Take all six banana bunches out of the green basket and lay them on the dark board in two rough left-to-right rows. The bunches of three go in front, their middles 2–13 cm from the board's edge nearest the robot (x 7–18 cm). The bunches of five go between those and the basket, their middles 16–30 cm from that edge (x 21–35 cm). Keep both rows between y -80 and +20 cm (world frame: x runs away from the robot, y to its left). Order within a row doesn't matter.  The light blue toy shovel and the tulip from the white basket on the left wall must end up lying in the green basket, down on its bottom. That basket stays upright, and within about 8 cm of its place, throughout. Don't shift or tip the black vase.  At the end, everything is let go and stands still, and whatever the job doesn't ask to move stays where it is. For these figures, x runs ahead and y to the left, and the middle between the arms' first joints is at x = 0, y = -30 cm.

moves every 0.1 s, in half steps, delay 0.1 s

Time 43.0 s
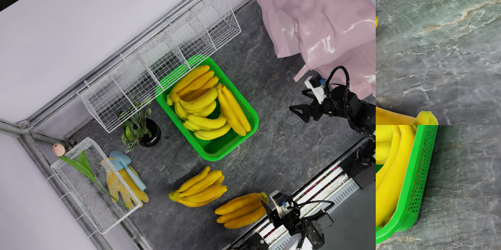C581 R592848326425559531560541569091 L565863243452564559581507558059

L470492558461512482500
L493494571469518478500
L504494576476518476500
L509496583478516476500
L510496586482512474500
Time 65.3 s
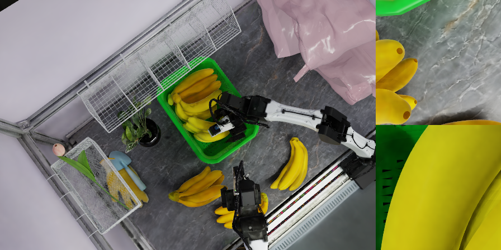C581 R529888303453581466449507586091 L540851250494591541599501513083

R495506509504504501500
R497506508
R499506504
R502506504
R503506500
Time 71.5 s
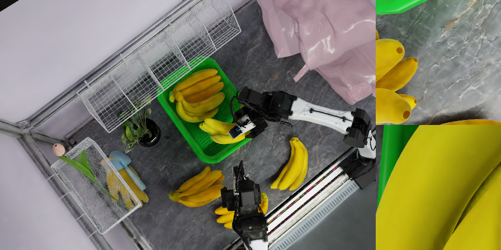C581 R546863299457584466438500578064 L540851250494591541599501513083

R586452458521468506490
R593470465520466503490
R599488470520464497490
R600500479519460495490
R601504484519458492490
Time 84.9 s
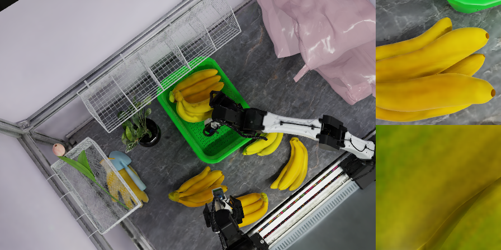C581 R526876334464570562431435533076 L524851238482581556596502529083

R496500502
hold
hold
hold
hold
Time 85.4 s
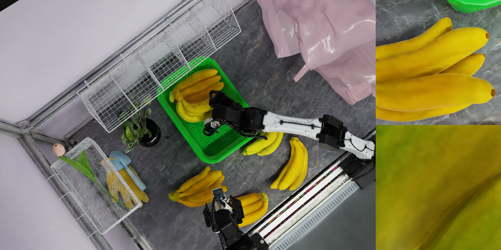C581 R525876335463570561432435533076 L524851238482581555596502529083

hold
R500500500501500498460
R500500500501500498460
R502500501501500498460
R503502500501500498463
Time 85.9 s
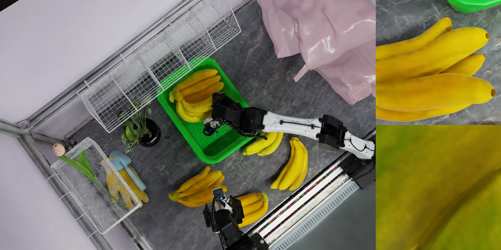C581 R525876335463570561432435533032 L524851238482581555596502529083

R503502500501502498469
R503502500501502498470
R503502500501502498471
R503502502501502498471
R504478501
R506452499
R528416496492508507490
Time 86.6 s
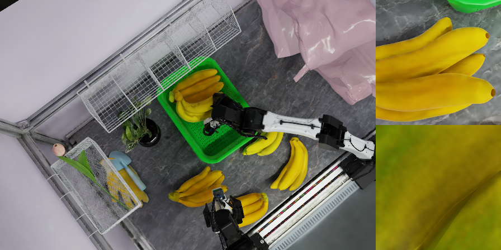C581 R525875335464571561431436533030 L524851238482581555596502529083

R550386498485514516490
R576374493478520526490
R589352493473524535490
R565372495480518535490
R546394493483514532490
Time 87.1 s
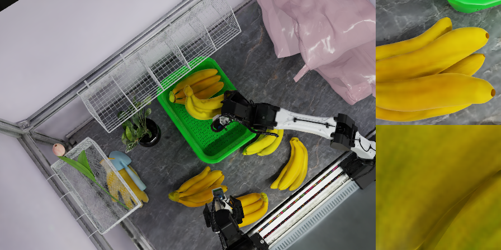C581 R537859335465574558440435546030 L524851238482581555596502529083

R539428489482512527490
R527458488485508519490
R520464487489504514490
R511458493493502515490
R508454493496502515490
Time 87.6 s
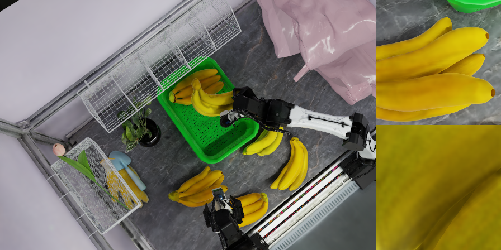C581 R541856334464575555445435553030 L524851238482581555596502529083

R506454495496500515490
R506452495497500513490
R505454496497500513490
R502466497500500510490
R500484497
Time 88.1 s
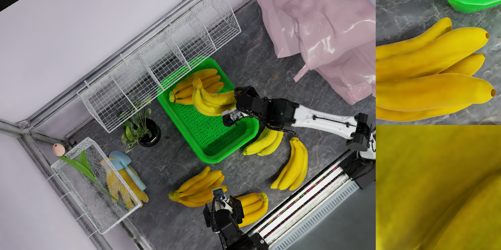C581 R542850334460574554450433554030 L524851238482581555596502529083

hold
R496512499
R496510499
R496510499
R494508501
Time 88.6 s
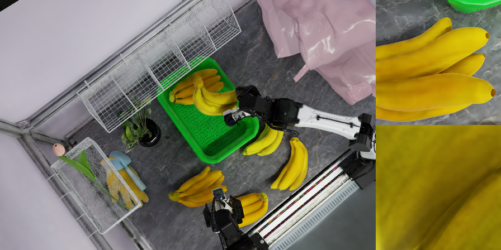C581 R542849334459574554450432554030 L524851238482581555596502529083

R496508502
R496508502
R496508502
R497508500
R497508500
R499508502
R499508502
R499506502
hold
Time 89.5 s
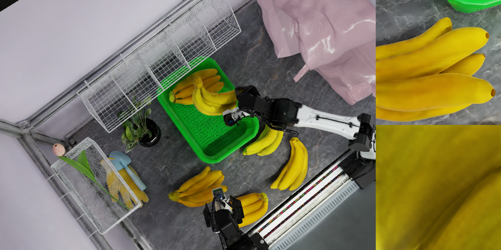C581 R542850334460574554450433554030 L524851238482581555596502529083

hold
hold
hold
R522496502496502502490
R545496504490502503490
R572494505485504503490
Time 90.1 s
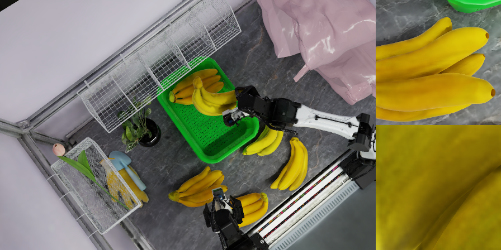C581 R544854334461576553448435555030 L524851238482581555596502529083

R589470506481504511490
R589446506481504518490
R593452501481502515490
R585466498480500513490
R583480494480498510490
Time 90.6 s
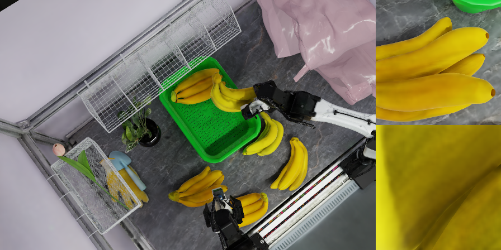C581 R562852337462580546452440565030 L524851238482581555596502529083

R583486494480496507490
R585488492480494507490
R585490492479492504490
R587494489479490501490
R587502486480486497490
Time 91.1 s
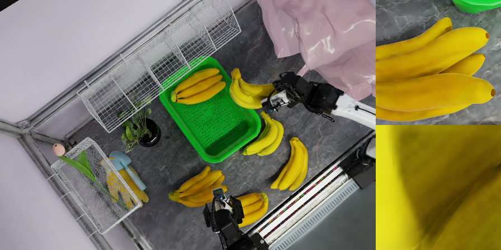C581 R579853340462585537454448572030 L524851238482581555596502529083

R589510483479484494490
R589518480482480491490
R587522479481478488490
R584528476483474487490
R582532475482472484490
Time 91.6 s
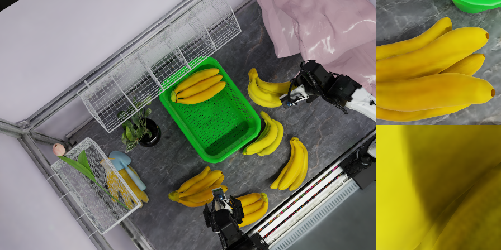C581 R595858343466590527447458574030 L524851238482581555596502529083

R582538475483470482490
R581540474485468481490
R578542474485468481490
R576542473485468481490
R564544473485472483490
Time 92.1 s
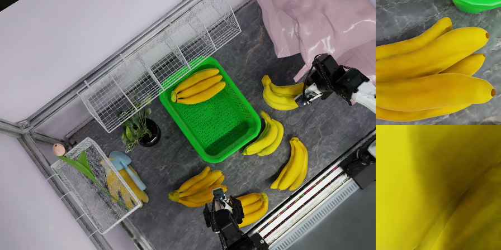C581 R610867345475595518433469568030 L524851238482581555596502529083

R553546470485476486490
R532534469486480492490
R522532472486484495490
R517534475488488496490
R514530475490492497490
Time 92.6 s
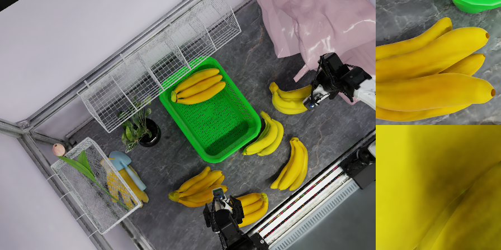C581 R616873344479597514426475562030 L524851238482581555596502529083

R512532474488494499490
R510528477488494499490
R510522477488496499490
R508522476488496499490
R508522476488496499490
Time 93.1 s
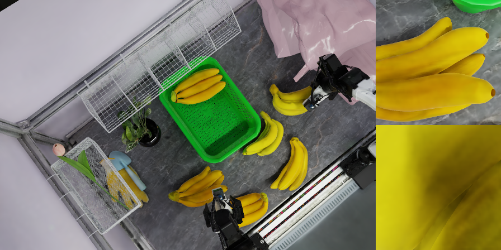C581 R617877344480597514425475561030 L524851238482581555596502529083

R510520475488496499490
R510522475488498499490
R508522473488498499490
R508524473488498499490
R507526475488498499490
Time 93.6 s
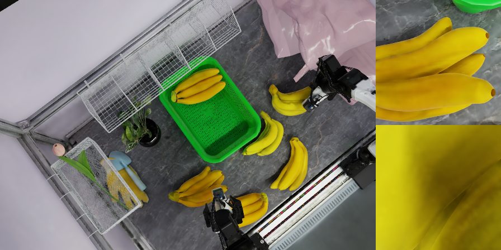C581 R617880344480597514424475561030 L524851238482581555596502529083

R507520475488498499490
R508516473488498499490
R509514472487498497490
R509514472487498497490
R509514472487498497490
R509514472487498497490
R509514472487498497490
R508514476488498499490
R508514476488498499490
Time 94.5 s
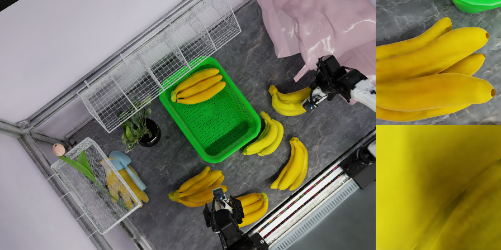C581 R617881345479597514425475561030 L524851238482581555596502529083

R510514477490498497490
R510512477491498495490
R508512476491498495490
R508512476491498495490
R510512477491498495540
R510512477491498495540
